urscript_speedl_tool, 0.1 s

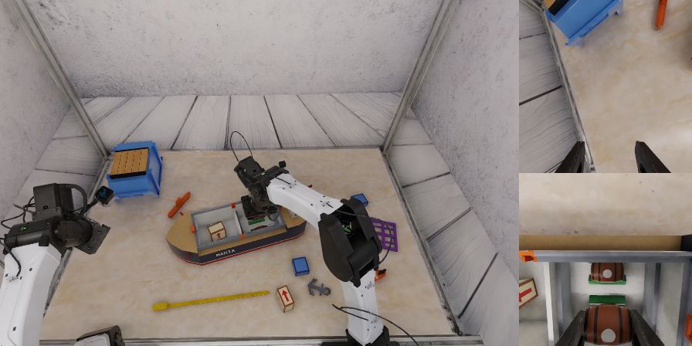R -10 772 520, -10 95 30, 96 1 29, 41. L -428 664 389, -15 84 53, 88 36 -32, 44. Camera 865, 0 75 66, 100 1 0

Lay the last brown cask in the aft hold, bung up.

speedl(in_tool([-0.019, 0.001, 0.043, -0.04, -0.02, 0.01]), a=5) # right
rq_move(169) # right
speedl(in_tool([0.000, 0.000, 0.000, 0.00, 0.00, 0.00]), a=5) # left
rq_move(136) # left
